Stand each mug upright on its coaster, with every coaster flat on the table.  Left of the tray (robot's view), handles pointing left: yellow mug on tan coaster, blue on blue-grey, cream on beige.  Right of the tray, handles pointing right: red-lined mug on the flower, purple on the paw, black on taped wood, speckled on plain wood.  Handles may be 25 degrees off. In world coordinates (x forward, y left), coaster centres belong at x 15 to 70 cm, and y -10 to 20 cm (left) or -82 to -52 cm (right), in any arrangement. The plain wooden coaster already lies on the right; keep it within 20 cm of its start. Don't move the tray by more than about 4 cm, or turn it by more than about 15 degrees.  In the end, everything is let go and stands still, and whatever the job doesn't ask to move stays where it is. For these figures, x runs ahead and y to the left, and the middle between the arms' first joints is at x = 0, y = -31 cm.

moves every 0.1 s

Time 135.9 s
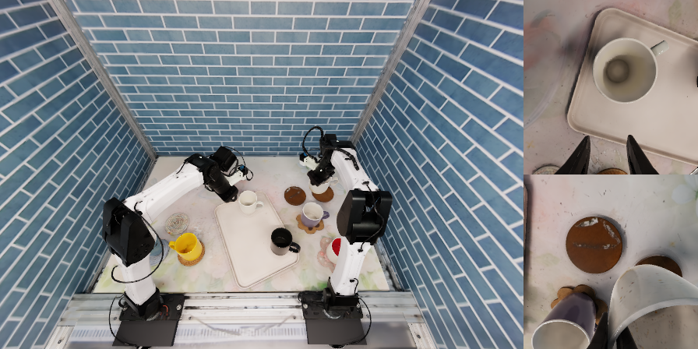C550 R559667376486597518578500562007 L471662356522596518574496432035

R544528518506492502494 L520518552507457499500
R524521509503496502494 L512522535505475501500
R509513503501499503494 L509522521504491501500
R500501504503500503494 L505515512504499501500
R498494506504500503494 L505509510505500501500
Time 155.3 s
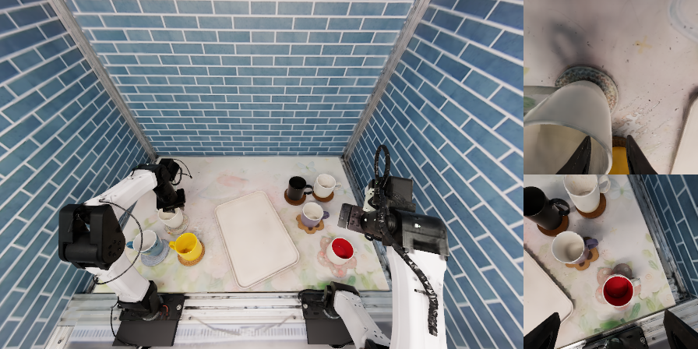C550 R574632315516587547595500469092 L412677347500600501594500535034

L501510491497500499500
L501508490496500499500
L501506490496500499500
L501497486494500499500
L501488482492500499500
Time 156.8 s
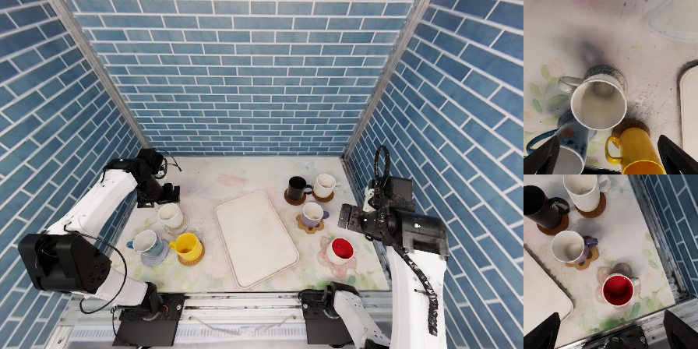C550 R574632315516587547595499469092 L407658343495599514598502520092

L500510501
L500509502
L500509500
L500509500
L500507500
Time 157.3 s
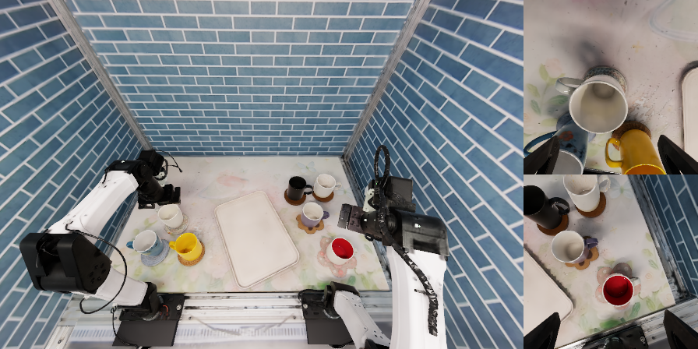C550 R574632315516587547595499469092 L407660343495599514598502521092

L501503501
L502501501
hold
hold
hold
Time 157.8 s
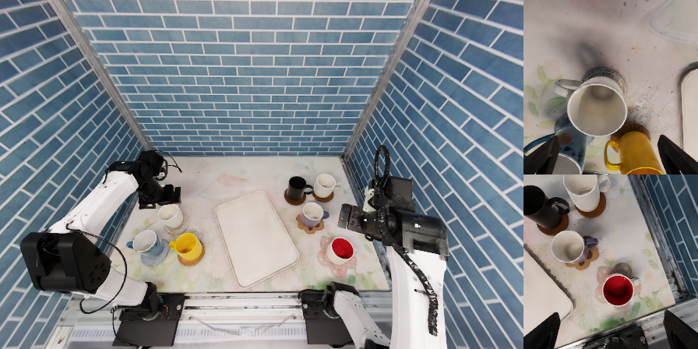C550 R574632315516587547595499469092 L407660344496599515598501521092

hold
hold
hold
hold
hold
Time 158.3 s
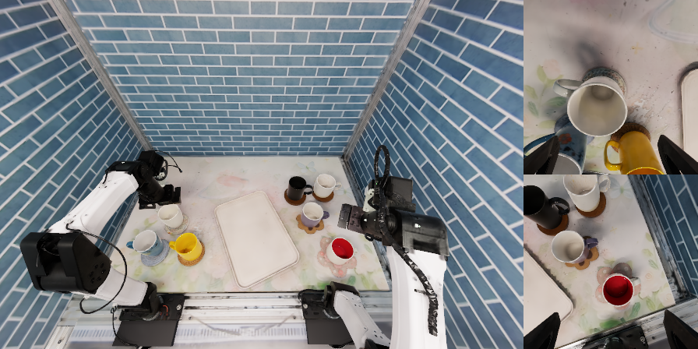C550 R574632315516587547595499469092 L407660344496599515598501521092

hold
hold
hold
hold
hold
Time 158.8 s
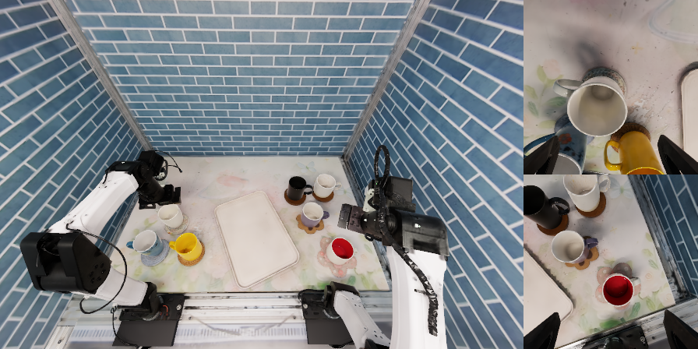C550 R574632315516587547595499469092 L407660344496599515598501521092

done
